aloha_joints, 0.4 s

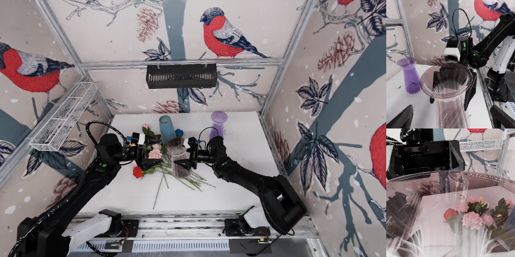R joints 32 79 39 33 -49 -1, 252 6 239, 13 99 -8, 99 -14 -8, 75. L joints -15 61 42 13 67 6, 236 79 308, 14 -99 -5, -99 -14 0, 94. Camera -120 -74 871, 64 1 -77, -1 -100 -2
[-0.256, 1.072, 0.736, 0.223, 1.165, 0.108, 1.00, 0.559, 1.385, 0.681, 0.582, -0.858, -0.022, 0.80]

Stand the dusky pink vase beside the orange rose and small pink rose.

[-0.256, 1.072, 0.741, 0.223, 1.165, 0.108, 1.00, 0.565, 1.367, 0.699, 0.654, -0.881, -0.016, 0.58]
